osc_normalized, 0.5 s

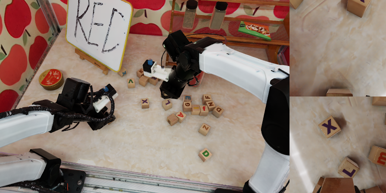R 308 -28 116, 12 31 -94, 94 -34 0, 30. L 237 175 48, 46 -44 -77, -70 -72 -1, 45. Camera -118 -8 695, 57 7 -82, 12 -99 0

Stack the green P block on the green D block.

[-0.276, -0.244, 0.031, -0.011, 0.024, -0.153, 0.63, 0.019, -0.060, 0.174, 0.064, 0.047, -0.076, -0.58]
